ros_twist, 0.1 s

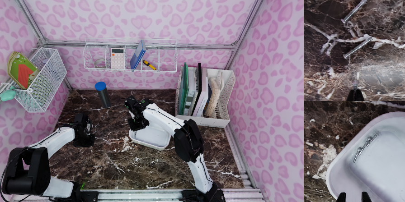R 328 30 108, 8 21 -97, 41 -90 -16, 18. L 268 302 41, 17 3 -98, 2 -100 -3, 2. Camera -107 -46 876, 64 -1 -77, -1 -100 1

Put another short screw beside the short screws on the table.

right_twist: {linear: {x: 0.001, y: 0.000, z: -0.004}, angular: {x: 0.00, y: 0.00, z: 0.00}}
right_gripper: {position: 0.019}
left_twist: {linear: {x: 0.000, y: 0.000, z: 0.000}, angular: {x: 0.00, y: 0.00, z: 0.00}}
left_gripper: {position: 0.000}
